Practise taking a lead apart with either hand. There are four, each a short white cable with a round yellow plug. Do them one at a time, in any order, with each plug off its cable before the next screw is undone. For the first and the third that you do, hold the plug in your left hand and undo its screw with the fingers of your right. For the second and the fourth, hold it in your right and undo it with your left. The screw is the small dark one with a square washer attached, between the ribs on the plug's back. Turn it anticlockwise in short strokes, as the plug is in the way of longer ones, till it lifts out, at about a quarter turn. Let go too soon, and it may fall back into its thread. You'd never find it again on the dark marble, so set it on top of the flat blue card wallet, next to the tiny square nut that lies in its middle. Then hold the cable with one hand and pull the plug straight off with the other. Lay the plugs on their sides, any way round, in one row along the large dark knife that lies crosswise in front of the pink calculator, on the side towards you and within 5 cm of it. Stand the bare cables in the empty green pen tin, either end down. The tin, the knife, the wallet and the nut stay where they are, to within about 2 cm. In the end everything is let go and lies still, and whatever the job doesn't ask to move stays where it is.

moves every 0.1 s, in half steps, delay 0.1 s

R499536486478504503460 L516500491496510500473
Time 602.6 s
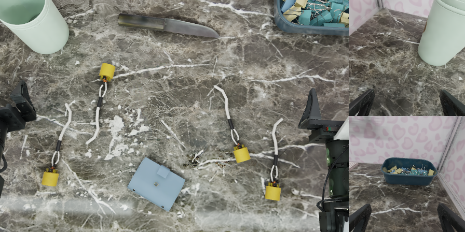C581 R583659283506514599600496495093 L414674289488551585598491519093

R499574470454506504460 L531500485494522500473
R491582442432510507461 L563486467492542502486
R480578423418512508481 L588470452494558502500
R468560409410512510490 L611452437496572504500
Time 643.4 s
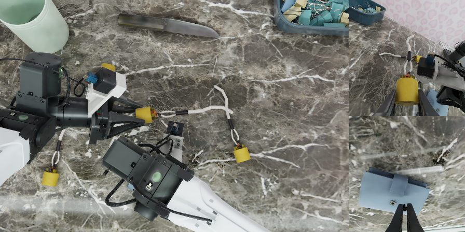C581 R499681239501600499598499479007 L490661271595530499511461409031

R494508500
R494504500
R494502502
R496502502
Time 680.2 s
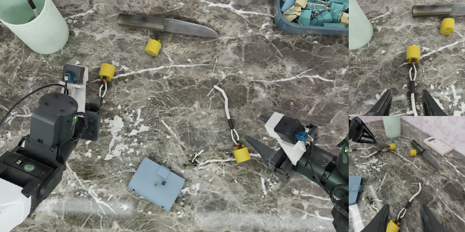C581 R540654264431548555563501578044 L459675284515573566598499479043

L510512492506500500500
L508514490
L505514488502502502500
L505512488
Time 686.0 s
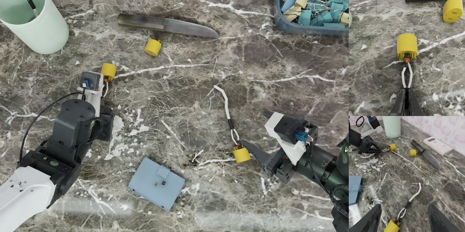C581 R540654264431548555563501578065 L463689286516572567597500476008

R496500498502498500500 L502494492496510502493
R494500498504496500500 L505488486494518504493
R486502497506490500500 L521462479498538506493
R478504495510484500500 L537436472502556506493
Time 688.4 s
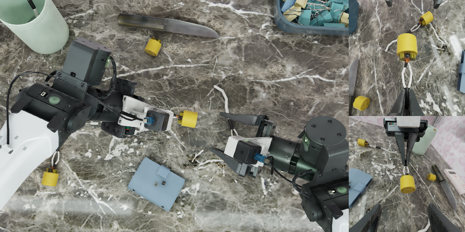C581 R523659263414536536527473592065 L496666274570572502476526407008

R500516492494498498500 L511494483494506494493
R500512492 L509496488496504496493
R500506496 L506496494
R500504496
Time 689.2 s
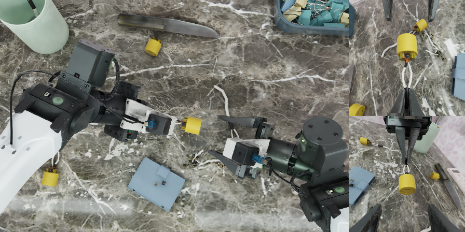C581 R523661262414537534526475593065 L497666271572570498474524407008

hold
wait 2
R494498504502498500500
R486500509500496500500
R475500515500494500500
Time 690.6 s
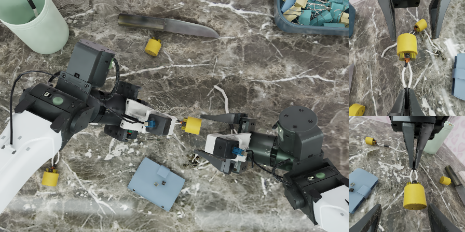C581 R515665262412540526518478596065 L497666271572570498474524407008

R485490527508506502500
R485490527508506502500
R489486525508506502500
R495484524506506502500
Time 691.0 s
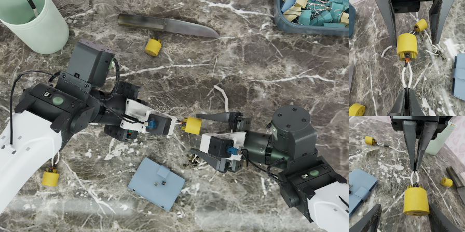C581 R513666263412540525518478596065 L497666271572570498474524407008

R497482524506506502500
R497484522506506502500
R499486520506506500500
R499490516504506500500
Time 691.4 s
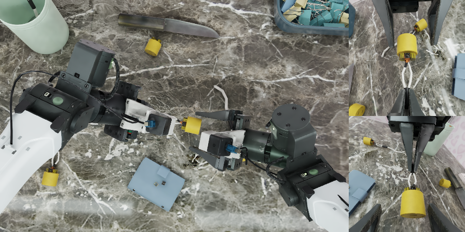C581 R513665264412539527518477595065 L497666271572570498474524407008

R498492510
R498496504
hold
hold
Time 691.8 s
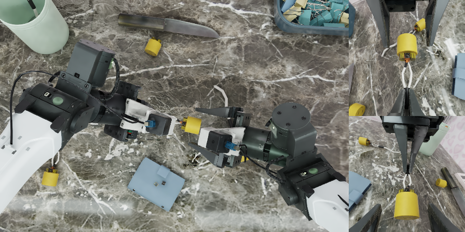C581 R513664266413539529521476595065 L497666271571570498474524407008

hold
R500498500502498502460
R500498500502498502460
R500498500500498500460
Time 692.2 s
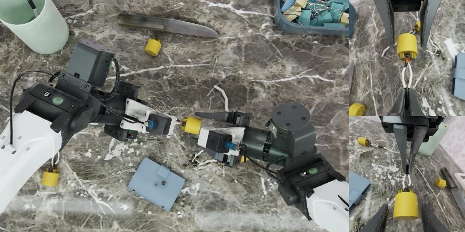C581 R513664266413539529521475595039 L497666271571570498474524407008

R500500498500498500469
R500500498500498500470
R500500498500498500470
hold
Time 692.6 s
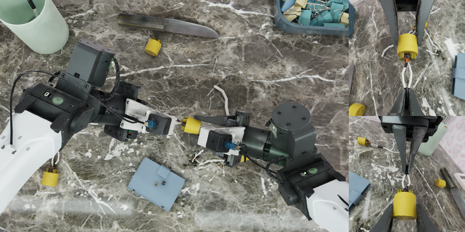C581 R513664266413539530521475595031 L497666271571570498474524407008

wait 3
L500500500500500498514
L500500500500500498510
L500500500500500498508
hold
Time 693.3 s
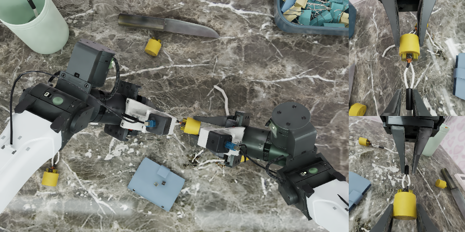C581 R513664266412539529520475595031 L497665272572570499474525407018

L500502496
L500502496
L496496490492496500500
L491488486486492503500
L485468481470472503500
L481446475454454506500
R500496508502510502490 L479438477438436507500
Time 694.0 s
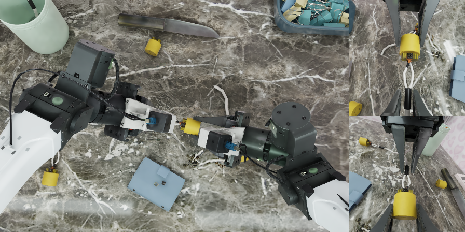C581 R513664266412539528520475595031 L497665270571570497480517404018

R499494518504520504490 L477442481426422511500
R493496516504532506490 L471466487419422518500
R486502511504542506490 L465488490413424522500
R484506505502548506490 L464500496413428526500
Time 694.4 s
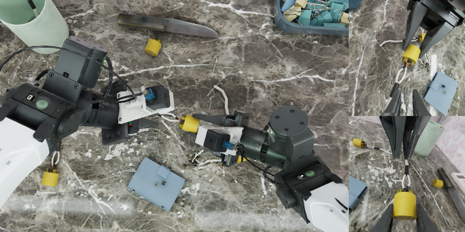C581 R511664266414538534526475593031 L495656268570571497511485402018

R486500509504552508490 L462516500411428532500
R491496512506556510490 L464530500414426536500
R495494514506558510490 L466532494416424538500
R495498514506558510490 L466528494422422540500
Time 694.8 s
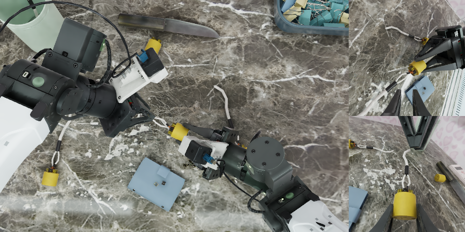C581 R506668263421538548542476588031 L493655271565576491544454423018

R499502514506558510490 L470526497428420541500
R496504508504554510490 L474528501434414543500
R496504504504550510490 L476530499438410545500
R498498502504538510490 L482528497442400545500
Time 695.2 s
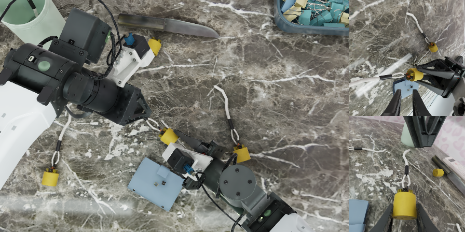C581 R501671260431538562557476579031 L490657272557582489574443464018

R500496504504528508490 L492526492444392545500
R508488510506522508490 L505528482450392542500
R509484512506516508490 L513526477456396540500
R509482512506514508490 L515526475471426531500
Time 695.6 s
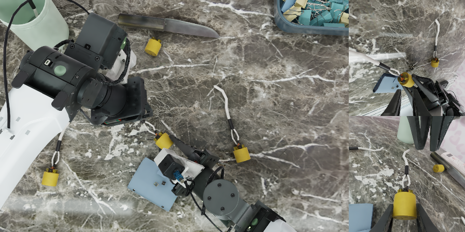C581 R499673259437538567563476574031 L492659270547588491588455517018

R509484512506512508490 L513524475483452523500
R506484510504510508490 L501522482491474516500
R506484508504508508490 L493516486497486514500
R504488506504506506490 L488510493499492512500
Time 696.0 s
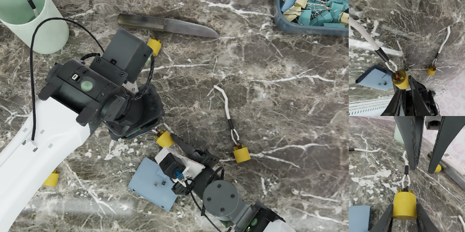C581 R500672259438537569566476571031 L496662267542590491584465541018

R504492502502504504490 L486508493500496510500
R504496500 L486508493500498510500
R504502498 L486508493500498510500
R504502498 L486506493500498510500
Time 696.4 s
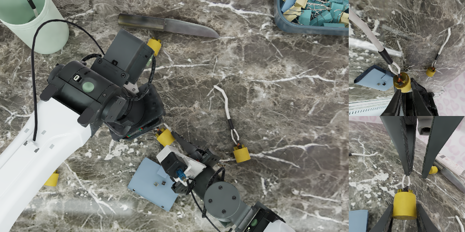C581 R500671260439534571568476569031 L496662267542590492584465542018

L486506493500498510500
L488504493500498508500
L492502492500500506500
L494496494
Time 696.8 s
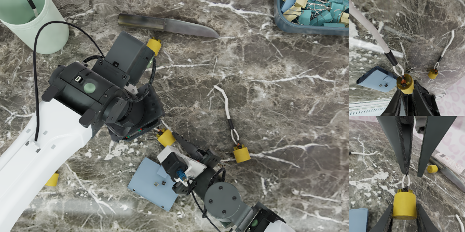C581 R500671260439535571568476569031 L495664267539592492584468543018

L496494496
L498494496
L500494498
hold
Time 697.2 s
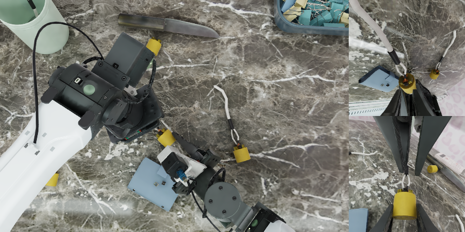C581 R500671260439535571568476569031 L494663266538592492585469543018

hold
hold
hold
hold
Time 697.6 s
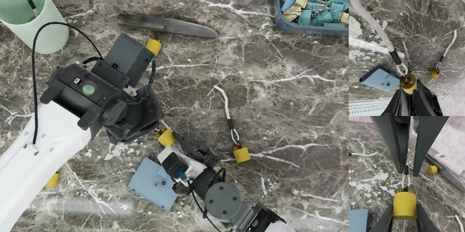C581 R500670260439534571568476569031 L494663266538592492585469543018

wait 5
L502504500
L504508500
L506518498
L506524496500498500500
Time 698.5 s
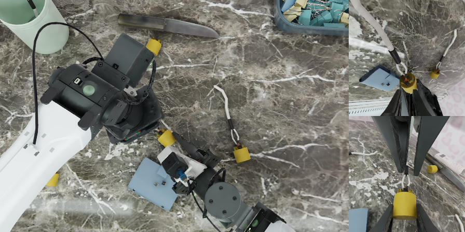C581 R500671260439535571568476569031 L494663266538592492585469543018

L504526496
L506522498
L508520500
L510522500
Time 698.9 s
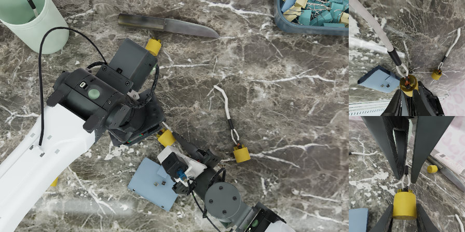C581 R500671260439535571568476569031 L495666265538592492585469543018

L510522496
L510518496
L506516498
L502514500
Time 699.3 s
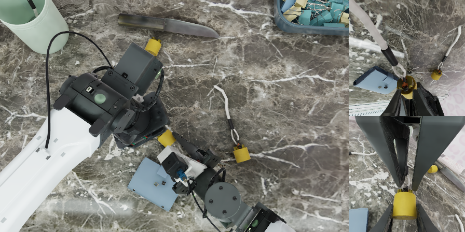C581 R500671260439535571568476569031 L497667264538592492585469543018

L498512502
L496514502
L496514500
L496510500
